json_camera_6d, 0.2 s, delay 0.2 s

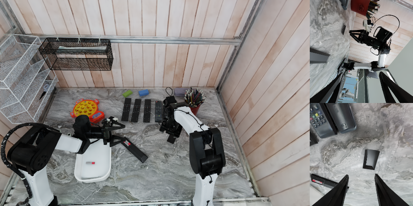R 75 164 925, -11 56 82, 93 34 -12, 59. L -153 146 826, 100 3 4, 5 -84 -54, 81. Camera 879, 3 -64 -77
{"right": {"position": [0.075, 0.164, 0.925], "rotation": [0.347, -0.751, 0.561, 0.932, 0.344, -0.117], "gripper": 0.059}, "left": {"position": [-0.153, 0.146, 0.826], "rotation": [-0.016, -0.539, 0.842, 0.049, -0.842, -0.538], "gripper": 0.081}}

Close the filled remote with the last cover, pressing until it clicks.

{"right": {"position": [0.090, 0.176, 0.924], "rotation": [0.422, -0.685, 0.594, 0.906, 0.345, -0.247], "gripper": 0.060}, "left": {"position": [-0.156, 0.153, 0.825], "rotation": [0.021, -0.569, 0.822, 0.042, -0.821, -0.570], "gripper": 0.082}}
